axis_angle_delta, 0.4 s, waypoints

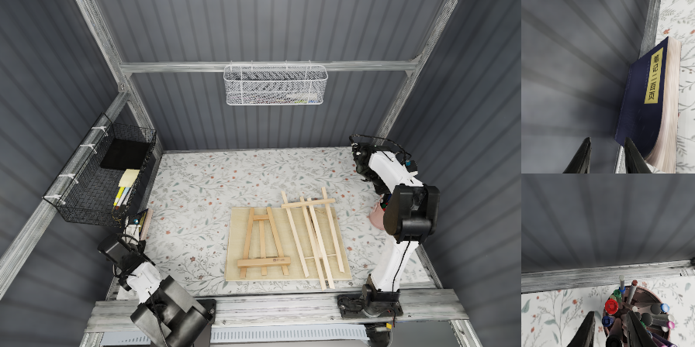R 355 -461 181, -9 -80 -59, -99 11 0, 28. L 212 536 113, 64 60 -48, 24 -75 -62, 26. Camera -130 55 876, 64 -1 -77, -3 -100 -1

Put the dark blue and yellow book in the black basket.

right position: 0.0 0.0 0.0; rotation: -1.00 -0.07 0.06 0.1; gripper: 2.7
left position: 0.8 -4.2 -2.5; rotation: 0.62 0.76 0.21 17.1; gripper: 6.0
